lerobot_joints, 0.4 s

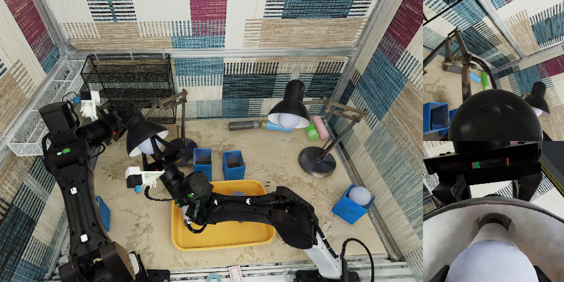R joints 73 126 96 63 27 -86, 272 246 366, 68 57 46, -9 -56 83, 64. L joints 28 70 82 -32 66 -41, 335 302 412, 76 -63 -17, -20 -47 86, 58. Camera -163 71 886, 65 0 -76, 1 -100 0
{"right_j1.pos": 72.5, "right_j2.pos": 126.3, "right_j3.pos": 96.0, "right_j4.pos": 63.3, "right_j5.pos": 26.9, "right_j6.pos": -85.6, "right_grip.pos": 69, "left_j1.pos": 27.5, "left_j2.pos": 70.4, "left_j3.pos": 81.5, "left_j4.pos": -32.3, "left_j5.pos": 66.0, "left_j6.pos": -41.1, "left_grip.pos": 62}

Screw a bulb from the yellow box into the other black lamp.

{"right_j1.pos": 72.2, "right_j2.pos": 125.6, "right_j3.pos": 96.3, "right_j4.pos": 60.6, "right_j5.pos": 26.2, "right_j6.pos": -61.2, "right_grip.pos": 58, "left_j1.pos": 27.3, "left_j2.pos": 70.3, "left_j3.pos": 81.4, "left_j4.pos": -32.7, "left_j5.pos": 66.3, "left_j6.pos": -40.6, "left_grip.pos": 44}
